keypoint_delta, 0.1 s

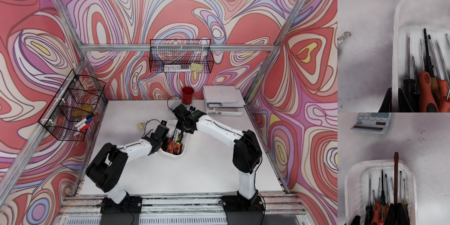R 91 756 515, -3 88 47, 92 21 -33, 4. L -49 824 481, 8 75 66, 96 13 -26, 5. Camera 898, 0 77 64, 100 0 0

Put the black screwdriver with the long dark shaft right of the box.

R501502501505501497496499500 L500500500495499501505500498
